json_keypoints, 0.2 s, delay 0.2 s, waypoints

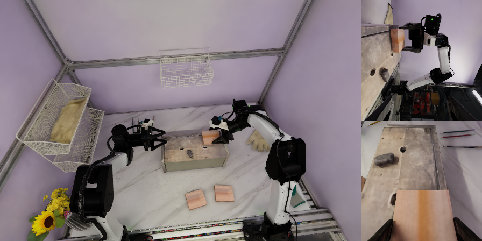R 410 -130 170, 0 79 -61, 100 1 2, 72. L 376 113 240, 4 -100 0, 4 0 100, 61. Camera -50 55 882, 63 -4 -78, -8 -100 -2
{"right": {"points": [409.7, -225.1, 243.3, 364.0, -130.4, 169.4, 456.2, -129.7, 170.8]}, "left": {"points": [371.1, 232.8, 239.9, 377.3, 112.9, 280.4, 374.2, 112.9, 199.1]}}

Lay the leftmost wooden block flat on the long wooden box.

{"right": {"points": [405.9, -229.4, 230.8, 378.2, -131.9, 161.6, 429.1, -131.2, 161.0]}, "left": {"points": [371.5, 232.9, 240.4, 376.9, 112.8, 280.9, 374.7, 113.1, 198.9]}}
